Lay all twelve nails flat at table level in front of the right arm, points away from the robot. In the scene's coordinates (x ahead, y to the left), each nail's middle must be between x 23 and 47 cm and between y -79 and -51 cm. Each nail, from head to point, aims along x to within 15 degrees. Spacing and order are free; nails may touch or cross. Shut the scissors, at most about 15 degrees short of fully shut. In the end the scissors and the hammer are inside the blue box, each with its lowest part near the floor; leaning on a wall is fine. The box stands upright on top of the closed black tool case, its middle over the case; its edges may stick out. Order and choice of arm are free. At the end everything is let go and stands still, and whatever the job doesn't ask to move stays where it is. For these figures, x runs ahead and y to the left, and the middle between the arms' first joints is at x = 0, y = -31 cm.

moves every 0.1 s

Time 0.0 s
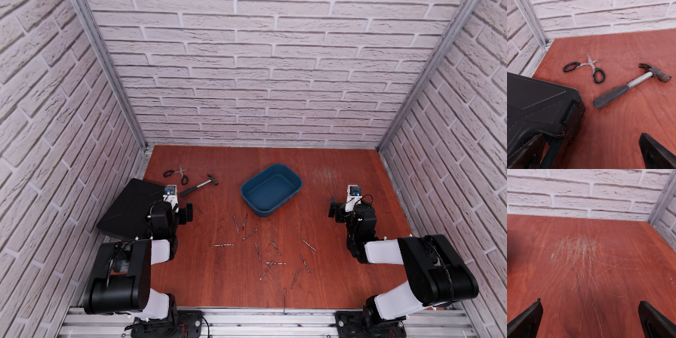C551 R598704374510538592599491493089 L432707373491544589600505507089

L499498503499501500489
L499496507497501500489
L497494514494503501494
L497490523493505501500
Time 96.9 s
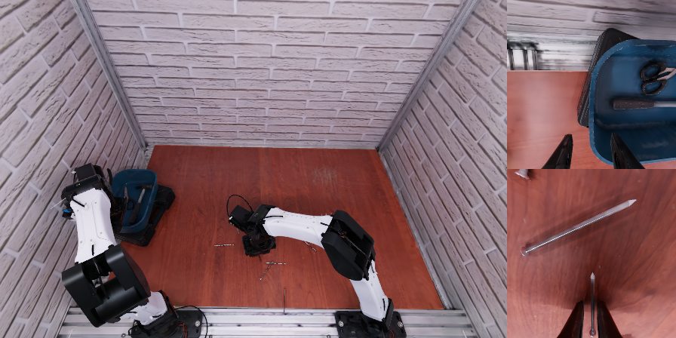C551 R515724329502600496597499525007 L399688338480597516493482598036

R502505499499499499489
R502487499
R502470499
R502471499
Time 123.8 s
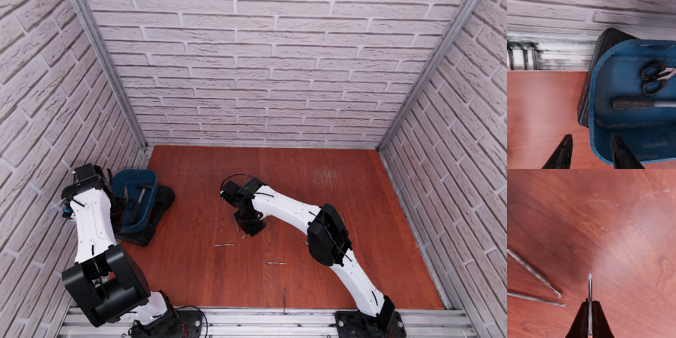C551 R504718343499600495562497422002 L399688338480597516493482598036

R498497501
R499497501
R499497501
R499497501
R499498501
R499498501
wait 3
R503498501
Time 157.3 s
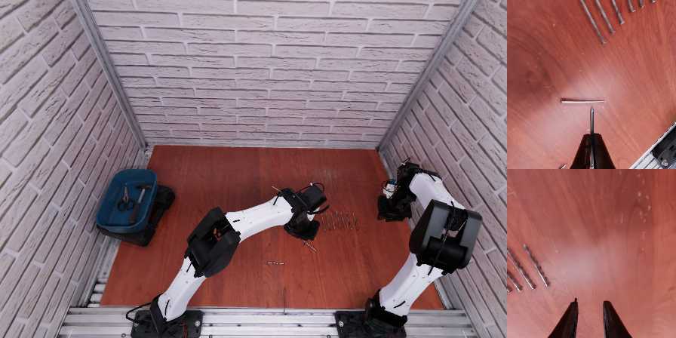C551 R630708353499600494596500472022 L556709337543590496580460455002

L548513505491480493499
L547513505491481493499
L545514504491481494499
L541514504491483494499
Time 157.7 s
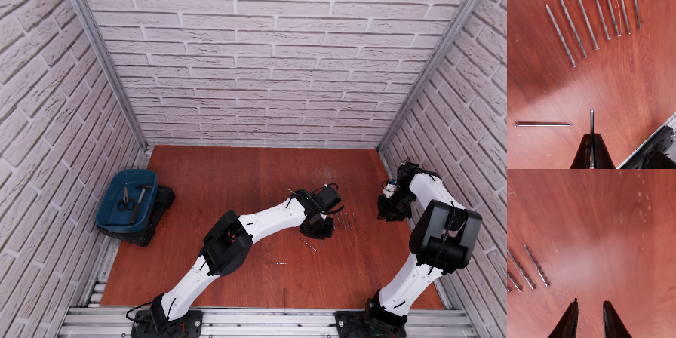C551 R630709353499600494596500472022 L568709337549587497582452469002

L537516504492484495499
L531518503492486497499
L528520504493487497499
L525523503493488498499
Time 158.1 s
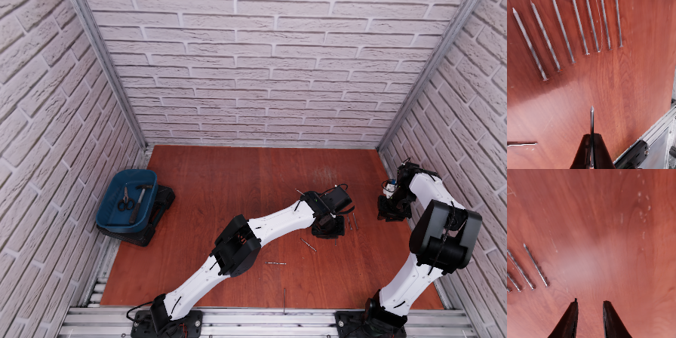C551 R630709353499600494596500472022 L580709338556583498582445484002

L522527502493489498499
L523533503492488498499
L523538503492488497499
L522541504493488496499
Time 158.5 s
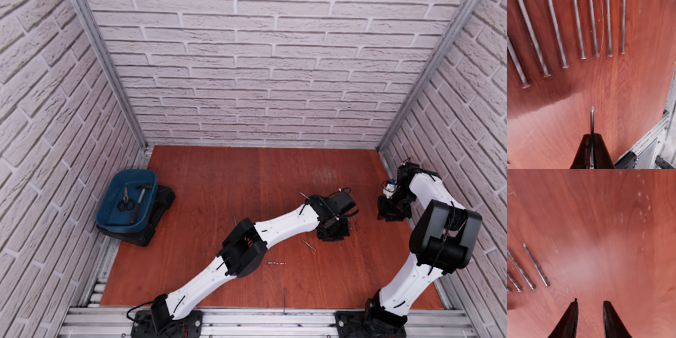C551 R630709353499600494596500472022 L586714337558582497582442496002

L519542503494489496499
L516538504496492497499
L512537503498495498499
L508535503499497499499
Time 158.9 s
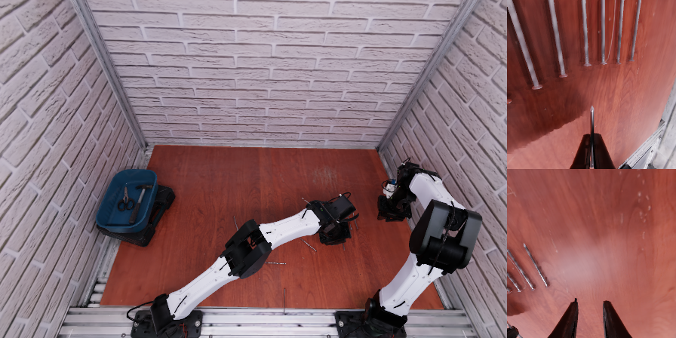C551 R630709353499600494596500472022 L590719337560580498580440503002

L506531502
L505527502499498500514
L504525502499498501513
L501516500499498501518
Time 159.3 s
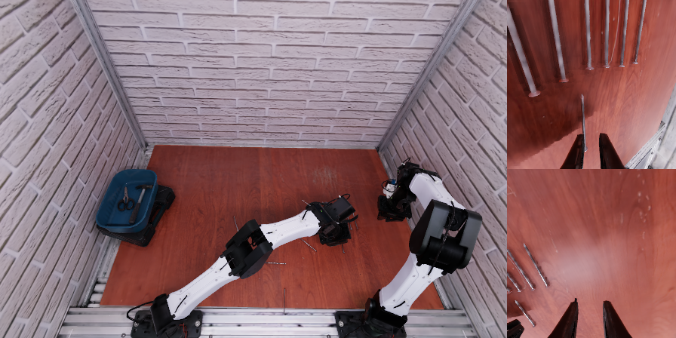C551 R630709353499600494596500472022 L590721337561579498579439504015

L499506500500498501508
L498496499500498501505
L496487498
L494476498
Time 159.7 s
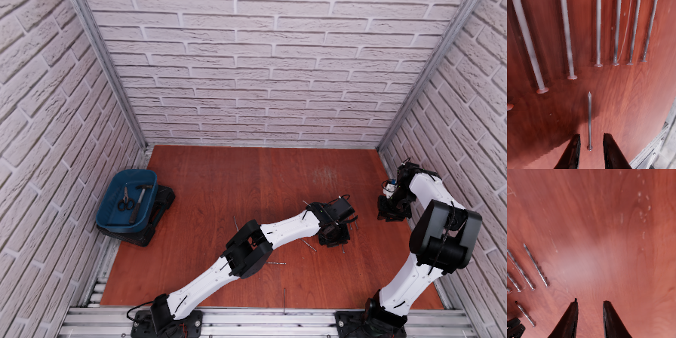C551 R630709353499600494596500472022 L589722337559581497581441505021

L495465499
L495455499502498498500
L494451499502498497500
L497464501502498498500
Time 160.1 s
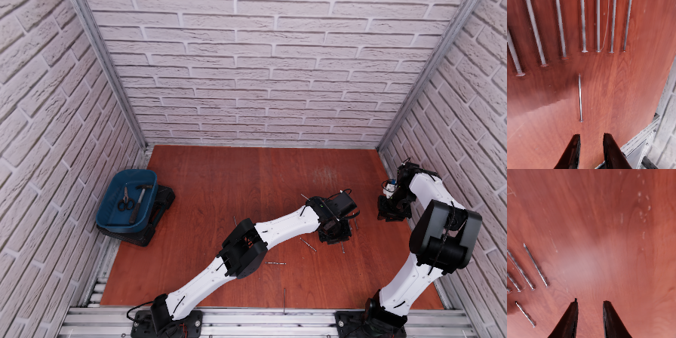C551 R630709353499600494596500472022 L586711335559581497581441505021

L499477502
L501489503
L500498502
L502497503
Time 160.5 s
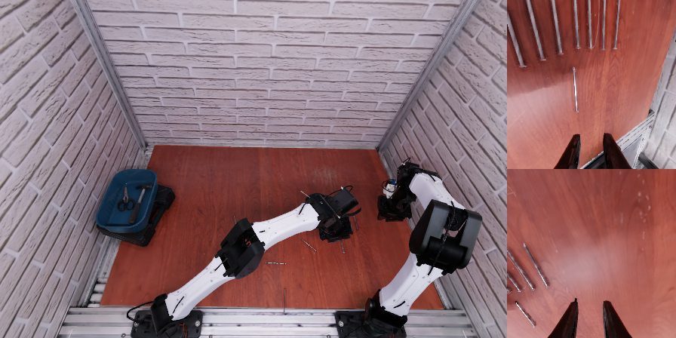C551 R630709353499600494596500472022 L586707335559581497581441505021

L503496503
L503496503
L503497503
L503496503
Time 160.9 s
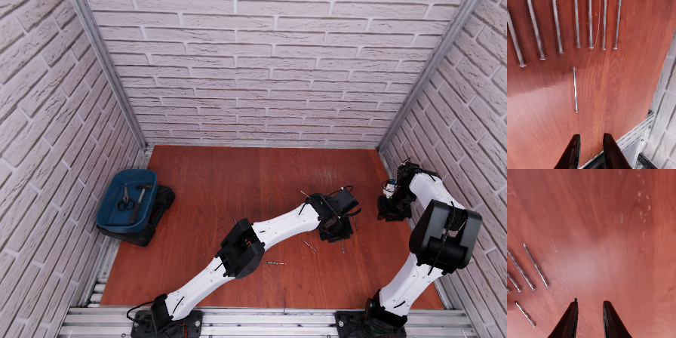C551 R630709353499600494596500472022 L586707335559581497581441506021

L503496503
L502497502
L502497502
L501498501
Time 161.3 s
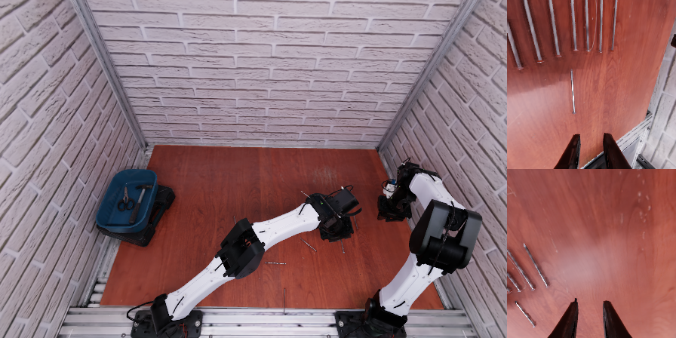C551 R630709353499600494596500472022 L587707336560580498580440506021

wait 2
L498499500502504500500
L495499500504508501500
L491499500507514502500
L488500499510518504500
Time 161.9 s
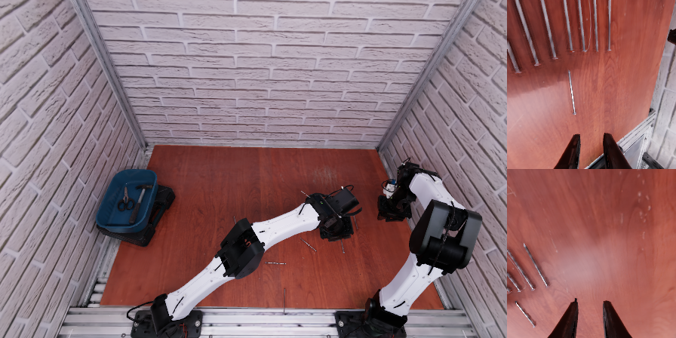C551 R630709353499600494596500472022 L586707336560580498580440497021

L484501498512522505500
L482501499513525506500
L480502500513526506500
L479503501513527507500
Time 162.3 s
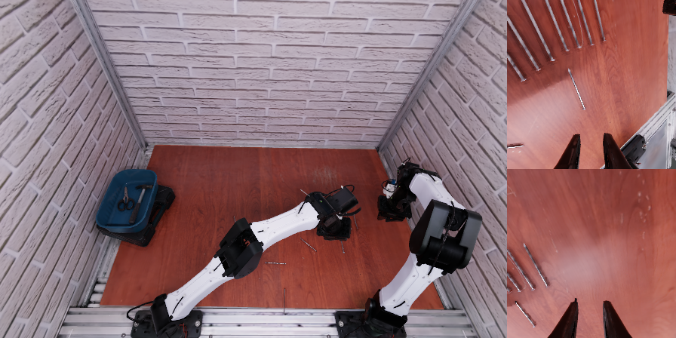C551 R630709353499600494596500472022 L583706335557582496579444476021

L478503502513528507500
L478502502513528506500
L478505501512529506500
L477507500511529507500
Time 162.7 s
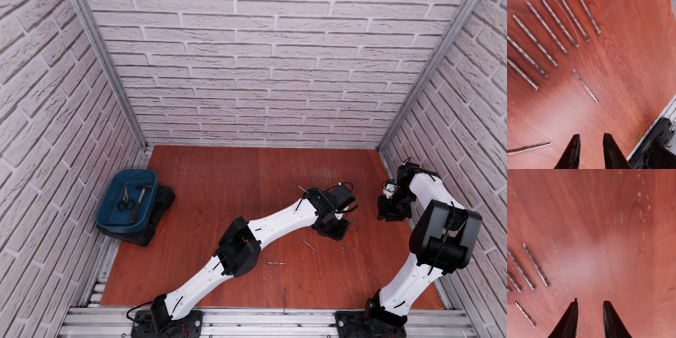C551 R630709353499600494596500472022 L578706336551586493570453446021

L476506499511529506500
L477504499511529506500
L478505499510530505500
L477507499510530506500
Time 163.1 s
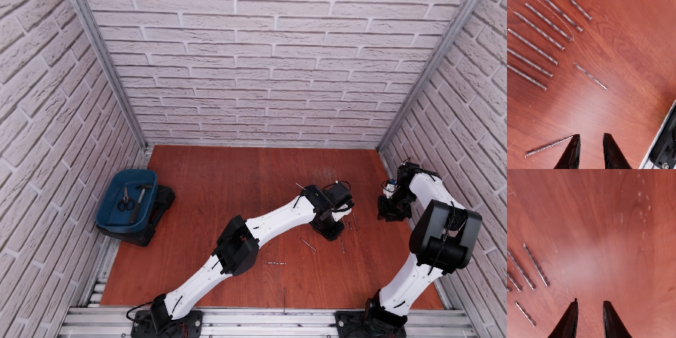C551 R630709353499600494596500472022 L574706337546588490554463425021

L477508499509530506500
L478508500509530505500
L478508500508530505500
L479509500508530504500
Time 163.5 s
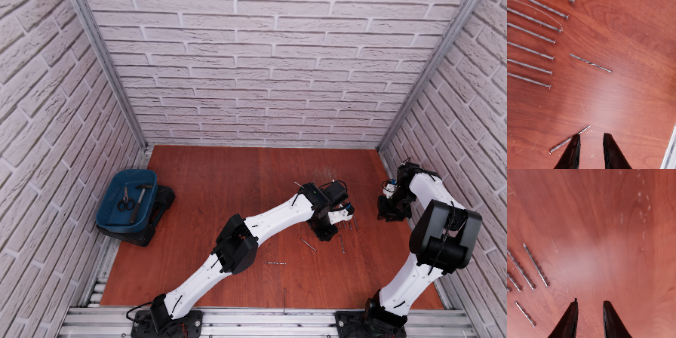C551 R630709353499600494596500472022 L569707337540591488536472411021

L480510499508530504500
L481512499507531504500
L480515498506531505500
L479517498506531505500
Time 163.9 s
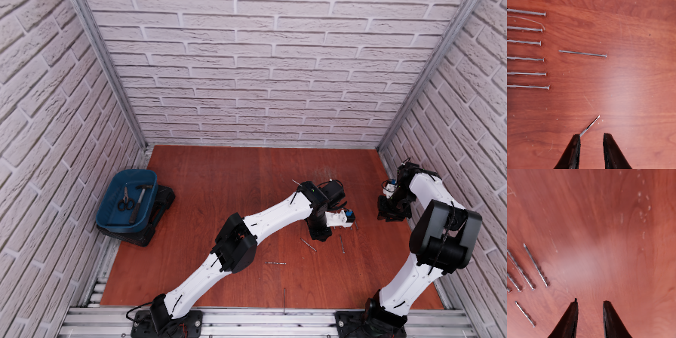C551 R630709353499600494596500472022 L566708338535593485506482402021

L480519499505530505500
L481523499505530505500
L481526498504531506500
L481528497503531506500
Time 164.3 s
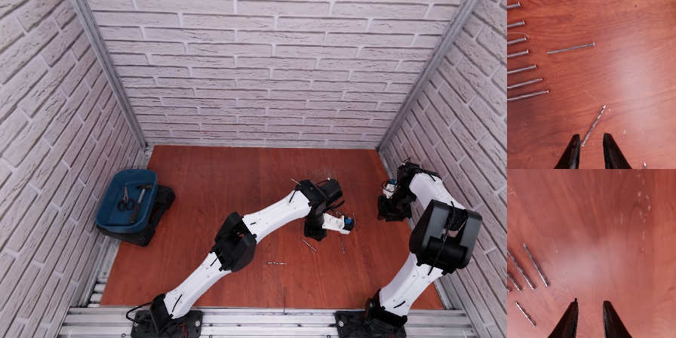C551 R630709353499600494596500472022 L564708339531594485478492403021

L481531497502530507500
L482534497501528507500
L483535497499523508500
L484535496498521508500
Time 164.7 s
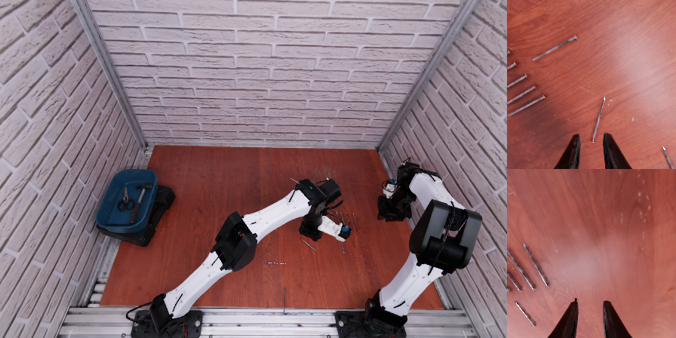C551 R630709353499600494596500472022 L562710340527595485455498411021

L484534496498520507500
L484532495497515507500
L484531495496513507500
L484532495496512508500
